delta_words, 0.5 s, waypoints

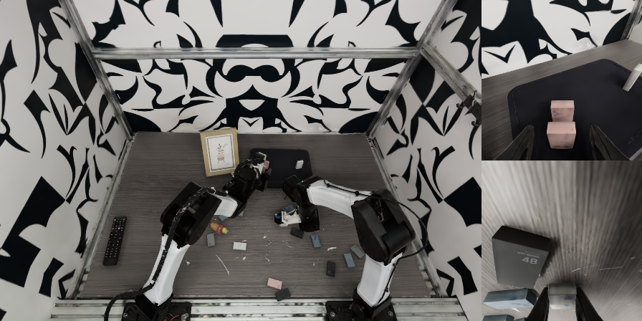R 261 885 393, 28 96 -1, 6 -1 100, 23. L 93 825 608, 47 27 84, 87 0 -49, 55. Camera 900, 1 79 62, 100 -1 0

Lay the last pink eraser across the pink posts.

R left 10 up 50 away 20 tipaway 13 cw 12 tipleft 15 close 11 L left 20 up 20 near 50 tipaway 0 open 1
